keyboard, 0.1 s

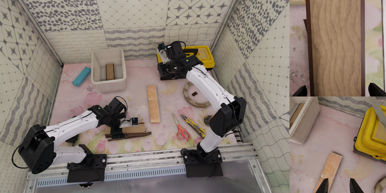R 93 646 574, -31 74 59, 89 1 45, 31. L -109 836 300, 38 92 3, 5 1 -100, 85. Camera 920, 0 85 52, 100 0 0

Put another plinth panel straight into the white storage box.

-
